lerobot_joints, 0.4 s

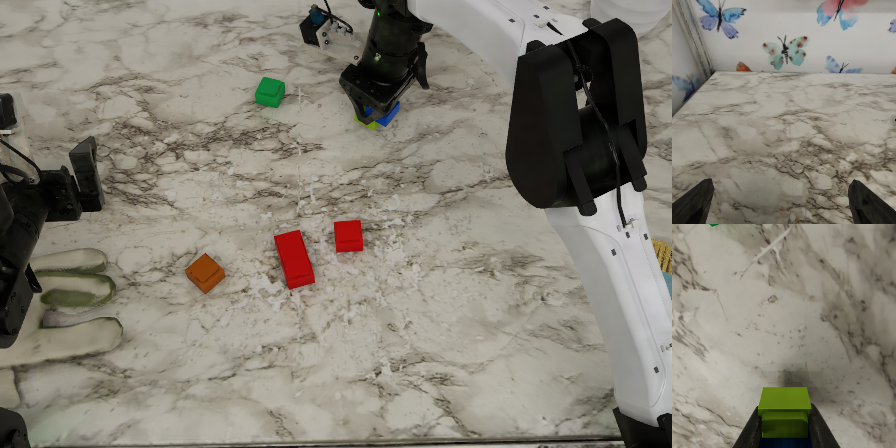R joints 27 145 133 -70 -4 -28, 460 -57 38, 10 13 -99, 81 -58 0, 31. L joints 2 82 12 54 0 0, 348 315 103, 96 2 -28, 3 -100 0, 91. Camera -115 1 697, 52 -1 -86, -2 -100 0
{"right_j1.pos": 27.2, "right_j2.pos": 145.2, "right_j3.pos": 133.0, "right_j4.pos": -69.5, "right_j5.pos": -3.5, "right_j6.pos": -27.5, "right_grip.pos": 34, "left_j1.pos": 1.8, "left_j2.pos": 82.4, "left_j3.pos": 11.8, "left_j4.pos": 54.1, "left_j5.pos": 0.4, "left_j6.pos": -0.4, "left_grip.pos": 100}

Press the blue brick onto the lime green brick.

{"right_j1.pos": 34.5, "right_j2.pos": 130.2, "right_j3.pos": 112.7, "right_j4.pos": -64.5, "right_j5.pos": -0.9, "right_j6.pos": -8.2, "right_grip.pos": 21, "left_j1.pos": 1.8, "left_j2.pos": 82.4, "left_j3.pos": 11.8, "left_j4.pos": 54.1, "left_j5.pos": 0.4, "left_j6.pos": -0.4, "left_grip.pos": 100}
